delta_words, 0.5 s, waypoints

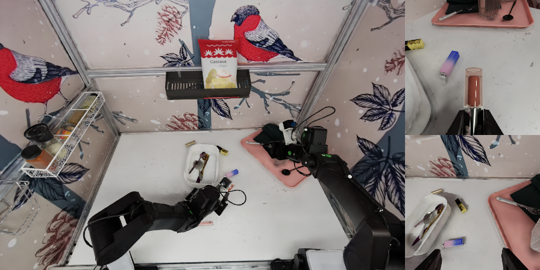R 281 578 491, -42 53 74, 91 27 32, 60. L 81 733 357, 60 50 63, 69 8 -72, 20. Camera 817, -1 72 70, 100 2 0

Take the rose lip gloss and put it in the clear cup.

R left 68 up 5 near 22 tipnear 19 ccw 15 tipleft 6 close 1 L right 14 up 67 away 58 tipaway 18 cw 20 tipright 12 close 14
